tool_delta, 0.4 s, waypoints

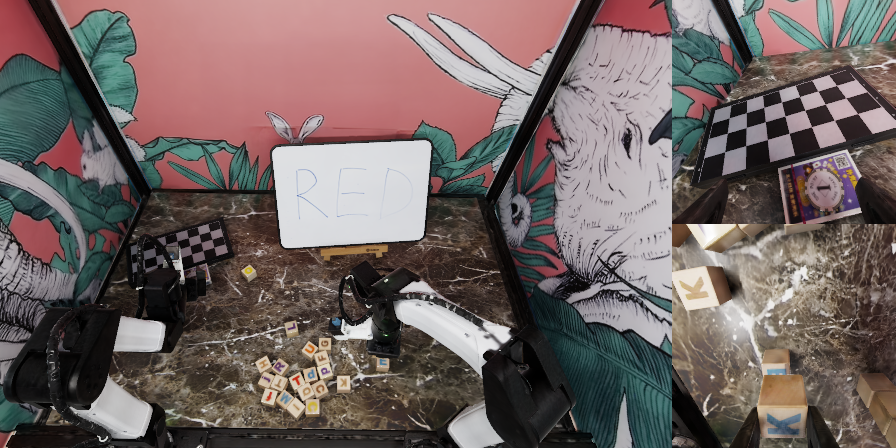R 113 801 309, 2 100 -2, 13 2 99, 29. L -396 808 504, -30 40 87, 95 23 22, 93. Camera 893, 1 77 64, 100 -2 0

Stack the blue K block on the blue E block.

R497502497499501495471 L500500500500500500501
